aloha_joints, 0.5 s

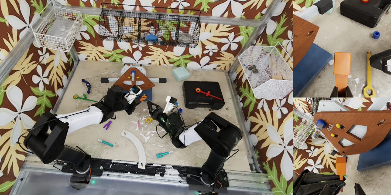R joints 47 101 26 76 7 59, 307 -1 150, 76 64 0, 32 -39 -86, 32. L joints -30 80 40 10 17 11, 325 64 138, 56 -66 -50, -77 -64 -1, 11. Camera -158 2 876, 57 2 -82, 8 -100 3
[-0.515, 1.401, 0.693, 0.173, 0.292, 0.184, 0.12, 0.813, 1.762, 0.448, 1.325, 0.129, 1.031, 0.34]

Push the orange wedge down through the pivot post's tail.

[-0.515, 1.399, 0.693, 0.172, 0.292, 0.184, 0.00, 0.825, 1.838, 0.555, 1.302, 0.171, 1.018, 0.34]
